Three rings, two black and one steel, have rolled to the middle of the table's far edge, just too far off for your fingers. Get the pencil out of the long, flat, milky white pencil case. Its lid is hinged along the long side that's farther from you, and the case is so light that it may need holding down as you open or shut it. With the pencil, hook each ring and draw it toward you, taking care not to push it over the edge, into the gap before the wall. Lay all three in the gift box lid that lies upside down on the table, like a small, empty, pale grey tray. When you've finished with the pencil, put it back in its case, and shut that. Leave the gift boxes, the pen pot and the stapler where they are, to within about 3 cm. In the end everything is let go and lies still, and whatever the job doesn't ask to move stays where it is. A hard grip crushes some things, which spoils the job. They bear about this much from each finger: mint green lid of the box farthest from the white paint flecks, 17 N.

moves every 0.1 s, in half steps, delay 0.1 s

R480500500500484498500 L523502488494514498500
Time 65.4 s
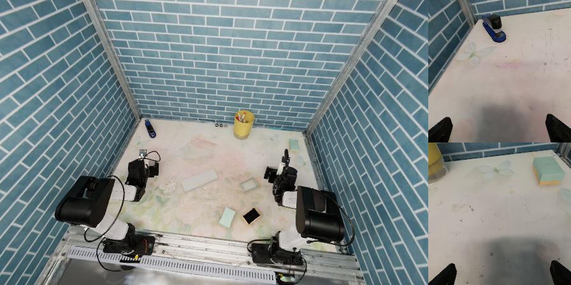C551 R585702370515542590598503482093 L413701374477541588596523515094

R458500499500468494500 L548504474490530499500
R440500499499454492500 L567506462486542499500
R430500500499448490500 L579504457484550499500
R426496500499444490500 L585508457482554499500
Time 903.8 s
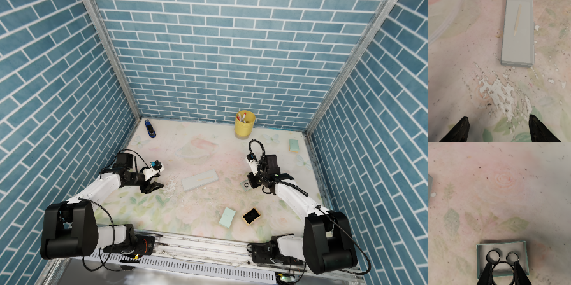C551 R546696356472576558589498546022 L436696345560572536549503413060

R503540486492498499500
R501538490492498499500
R501538492492498499500
R503536490490498499500
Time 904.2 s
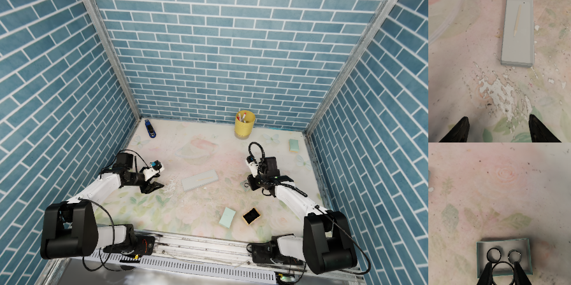C551 R546698355472576558589499546022 L436696345560572536549503413060

R503534488490498499500
R503530488490498499500
R503530486490498499500
R503530486490498499500
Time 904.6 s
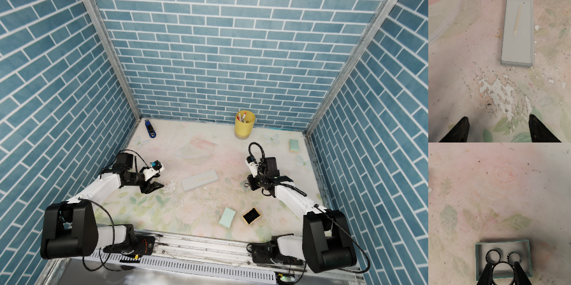C551 R546699356472576558589498546022 L436696345560572536549503413060

R503532486490498499500
R501528488490498499500
R499516492494498498500
R500506496
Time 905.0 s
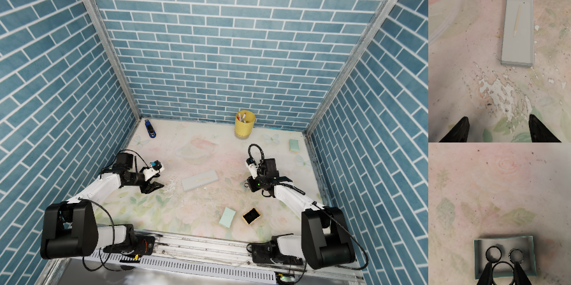C551 R547702354472578555589500546022 L436696345560572536549503413060

hold
hold
R502506498492496497500
R504514498485492493500
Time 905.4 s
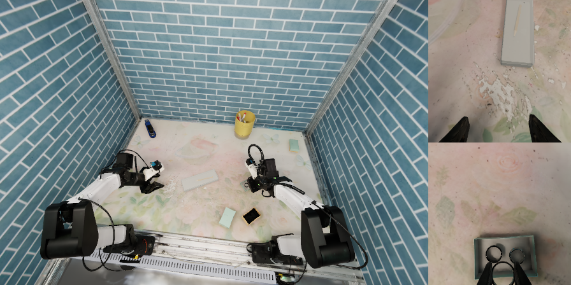C551 R547703354471579555588500547022 L436696345560572536549503413060

R506520498477494490500
R506514500477496488500
R504504500485498491500
R506506496485500489500
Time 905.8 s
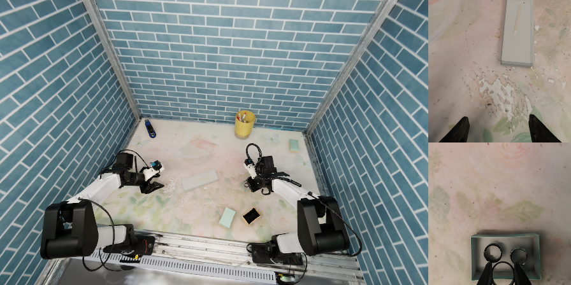C551 R547706354472584547587501549022 L436696345560572536549503413060

R508510495485500489500
R506508500487502489500
R504506500489500491500
R502506498489500491500
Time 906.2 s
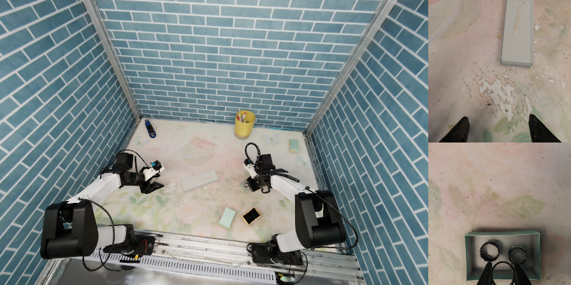C551 R548709353476588540587502549022 L436696345560572536549503413060

R500504500491500493500
R500504500493500493500
R500500500496500494500
hold
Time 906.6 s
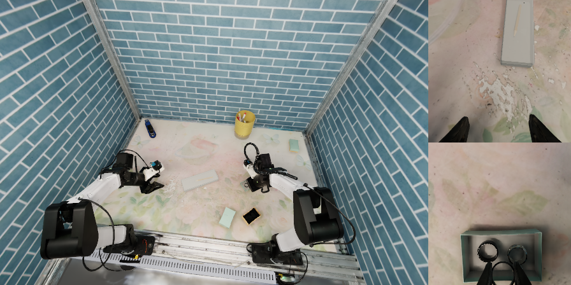C551 R548710353478590537587502549022 L436696345560572536549503413060

R498496502
R498494502
R498494502
R498496502
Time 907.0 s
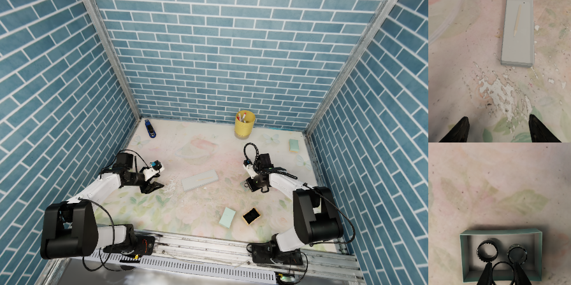C551 R548710353478590537587501549022 L436696345560572536549503413060

hold
hold
hold
hold
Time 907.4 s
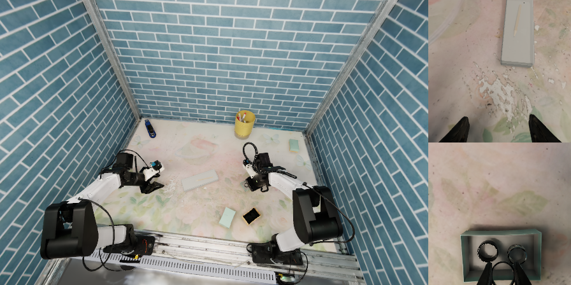C551 R548710353479591536587500549022 L436696345560572536549503413060

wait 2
R498502502
R500504502
R500506502
R500508502
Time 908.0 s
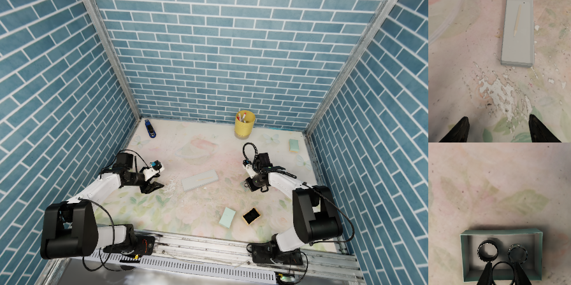C551 R548710353480591536587500549022 L436696345560572536549503413060

R500508504
R498508504
R498508504
R498506504
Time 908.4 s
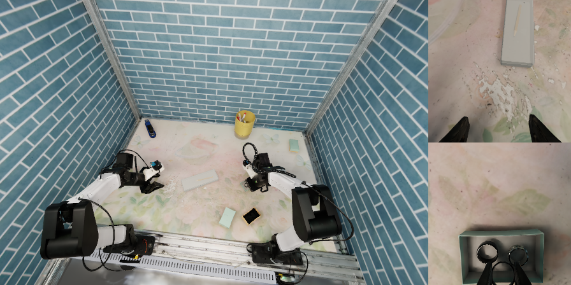C551 R548711353480591535587501549022 L436696345560572536549503413060

R498506506
R497506508
R497504510
R497502512
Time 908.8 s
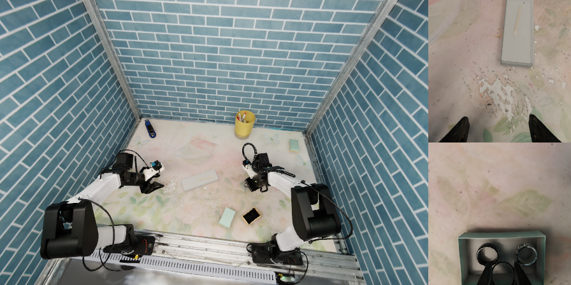C551 R548712353480592535587501549022 L436696345560572536549503413060

R497498514
R497496516
R497496514
R497498514
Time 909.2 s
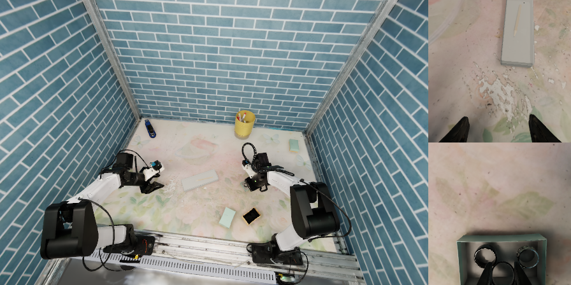C551 R548712354480592534587501549022 L436696345560572536549503413060

R497498510
R499498510
R499498510
R499498510
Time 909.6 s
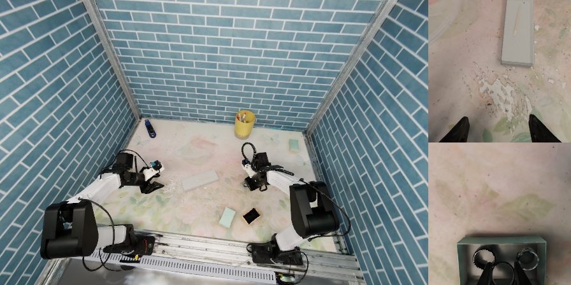C551 R548712354480592534587501549022 L436696345560572536549503413060

R499498508
R498498506
hold
hold
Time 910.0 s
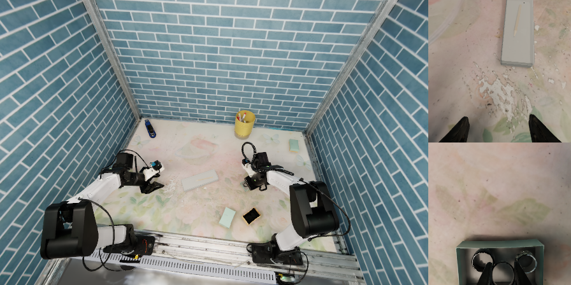C551 R548712355479591536587500549022 L436696345560572536549503413060

hold
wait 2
R502500496506500504500
R504500494510500505500
R505500492517500509500
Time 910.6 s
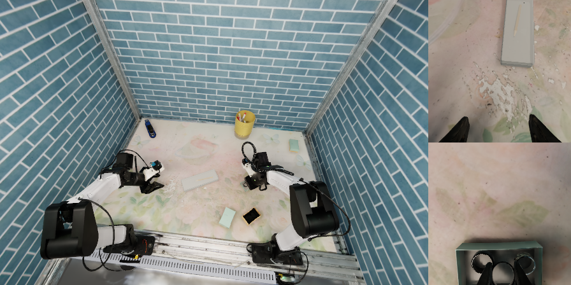C551 R547712356479590538587500549022 L436696345560572536549503413060

R507498487521500512500
R505498486519498514500
R505498490519498512500
R504498494515498511500
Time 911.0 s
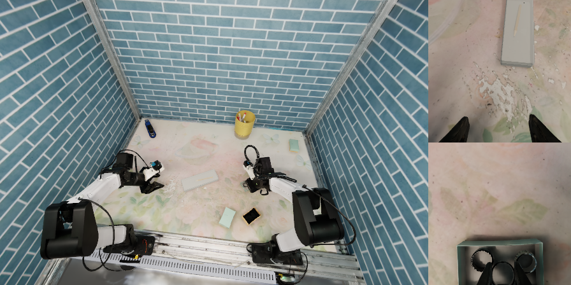C551 R548712355475585546588500548022 L436696345560572536549503413060

R502498494513496507500
R502498494508496505500
R502500494506496504500
R504500494
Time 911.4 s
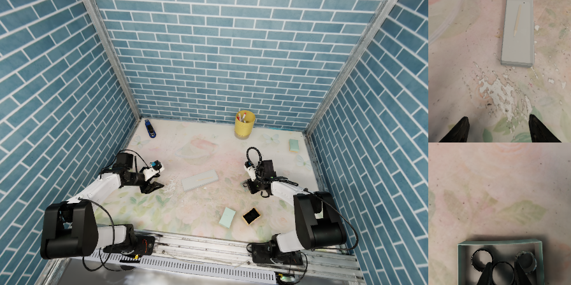C551 R548712355472582550588500548022 L436696345560572536549503413060

R503500492
R503500492
R502500494
hold
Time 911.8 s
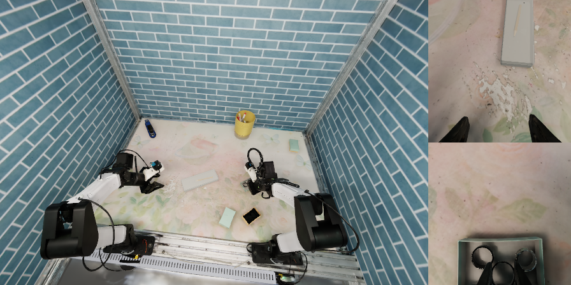C551 R548712354471581551587500549022 L436696345560572536549503413060

hold
hold
R502498500500502500514
R502500500500502500509
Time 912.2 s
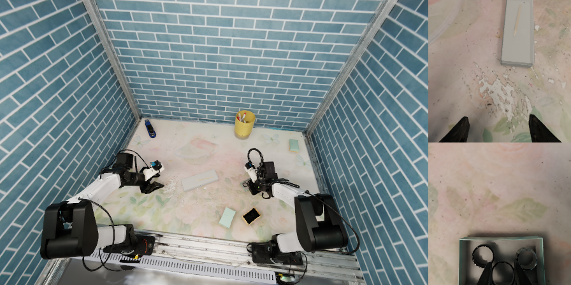C551 R548712354471581551587500550024 L436696345560572536549503413060

hold
hold
hold
hold
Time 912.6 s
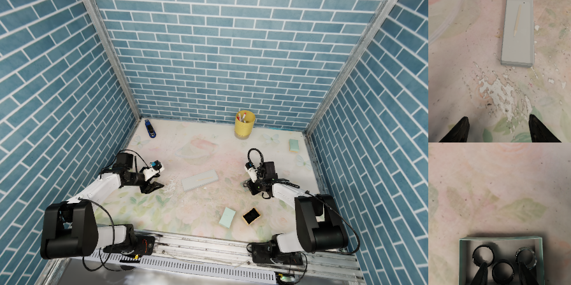C551 R548712354471581551587500550031 L436696345560572536549503413060

hold
R500500500
hold
R500490502
R500482502
R500462502
R498444504
R502422500500500498514
R507414489498500498514
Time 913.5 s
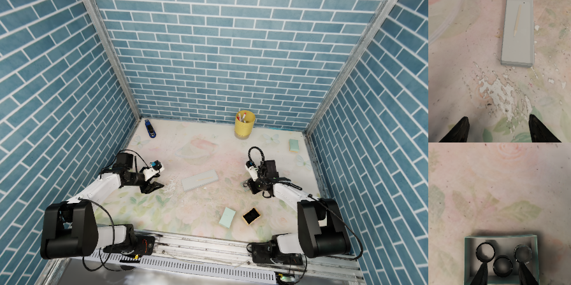C551 R548707354471580552587500550034 L436696345560572536549503413060

R510420475494500498518
R513430467492500499511
R510460471490498499506
R504482478490498499500
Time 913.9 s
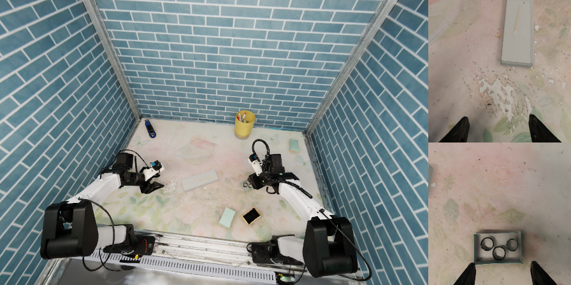C551 R550693353471578555588499548055 L436696345560572536549503413060

R499498484490496499500
R497496490494496498500
R498494498
R496492500
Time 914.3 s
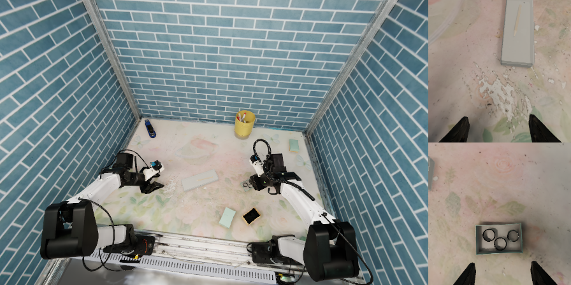C551 R550693351472581552588500548055 L436696345560572536549503413060

R496492502
R496494502
hold
hold
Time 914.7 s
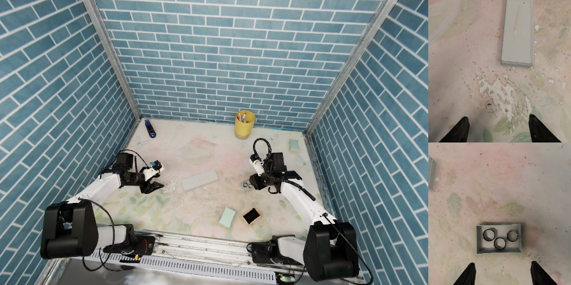C551 R550692351472581552587499549055 L436696345560572536549503413060

hold
hold
hold
hold
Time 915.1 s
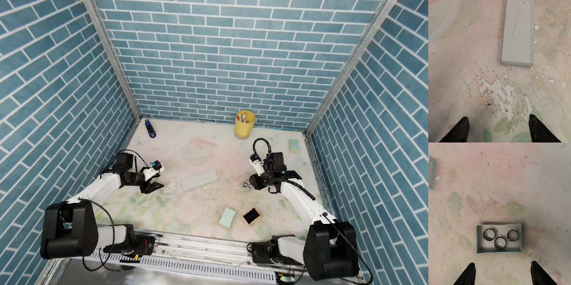C551 R550692351471581551587500549055 L436696345560572536549503413060

hold
hold
hold
hold
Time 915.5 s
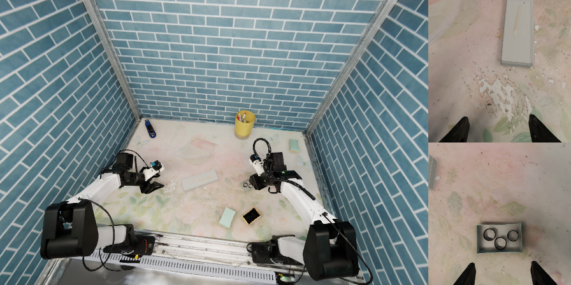C551 R550692351471581551587500549055 L436696345560572536549503413060

hold
hold
hold
hold
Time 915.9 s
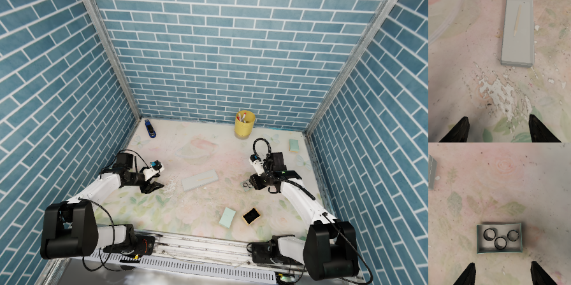C551 R550692351471581551587500549055 L436696345560572536549503413060

hold
hold
hold
hold
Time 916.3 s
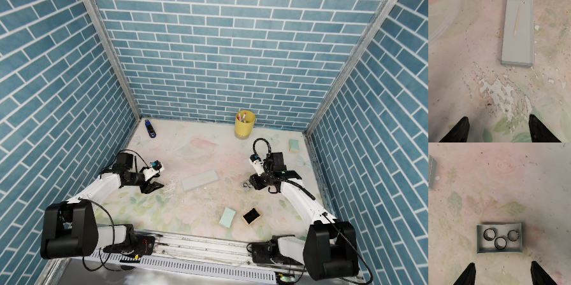C551 R550692351471581551587500549055 L436696345560572536549503413060

done
